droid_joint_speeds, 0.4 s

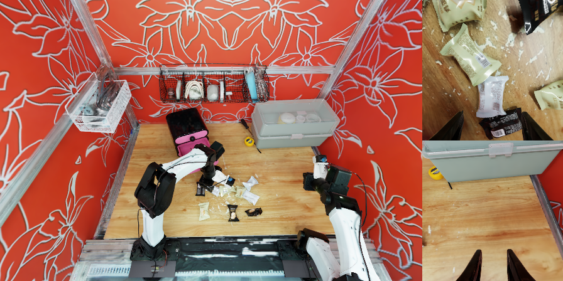R joints -18 45 35 -30 -10 -9, 264 -361 164, 77 -7 -64, -9 -100 0, 31. L joints -37 109 82 -62 12 78, 267 62 72, -9 -19 -98, -91 42 1, 63. Camera -122 69 874, 64 0 -77, 0 -100 -1

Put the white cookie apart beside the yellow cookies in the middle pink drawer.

[0.02, 0.00, 0.00, -0.01, 0.01, 0.00, 0.67, -0.03, 0.10, -0.24, 0.49, -0.01, -0.03, 0.31]
